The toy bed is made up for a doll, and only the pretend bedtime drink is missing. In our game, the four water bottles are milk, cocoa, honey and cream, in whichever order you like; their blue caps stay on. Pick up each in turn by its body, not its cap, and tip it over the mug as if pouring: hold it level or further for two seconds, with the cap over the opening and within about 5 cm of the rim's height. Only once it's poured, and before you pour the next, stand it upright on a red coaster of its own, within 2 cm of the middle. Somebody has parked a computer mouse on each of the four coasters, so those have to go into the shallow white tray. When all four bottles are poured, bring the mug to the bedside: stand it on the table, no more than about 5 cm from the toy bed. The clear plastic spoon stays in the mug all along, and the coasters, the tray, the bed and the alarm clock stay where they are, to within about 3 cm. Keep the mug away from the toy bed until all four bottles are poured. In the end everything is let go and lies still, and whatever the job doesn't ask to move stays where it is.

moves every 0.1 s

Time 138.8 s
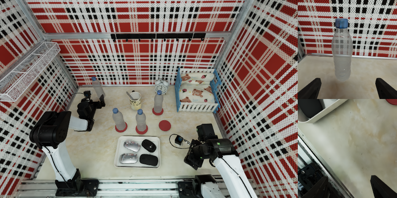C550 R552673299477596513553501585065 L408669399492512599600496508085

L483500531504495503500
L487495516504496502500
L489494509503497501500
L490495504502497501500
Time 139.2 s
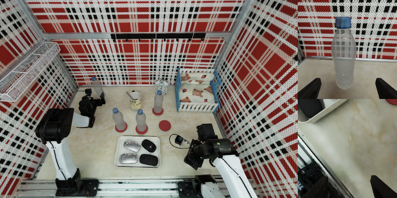C550 R552673299477596513553501585065 L407670404491511599600498509085

L490494503502497501500
L491494503502497501500
L491494503502497500500
L492494503502497500500
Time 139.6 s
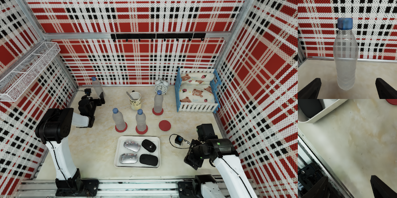C550 R552673299477596513553501585065 L406669404491510599600498510085

L495495503
L498498501
hold
hold
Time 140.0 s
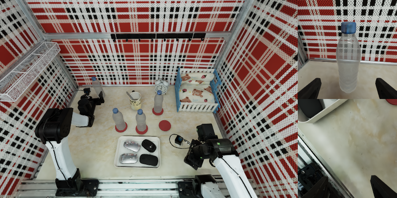C550 R552673299477596513553501585065 L405668405489509599599498512085

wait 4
L501504502499501500500
L501507505498501500500
L499511518497501500500
L498513530496501500500
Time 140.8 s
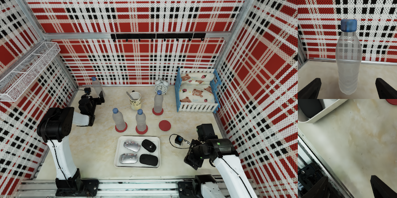C550 R552673299477596513553501585065 L404669408488509599599498512085

L496513541497500500500
L495513544497500500500
L496513535497500500500
L496512526497500500500
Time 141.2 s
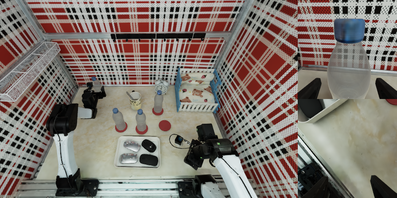C550 R552673299477596513553501585065 L403670422488507599599498512085

L497510515497501500500
L498508511
L498507506
L500506503
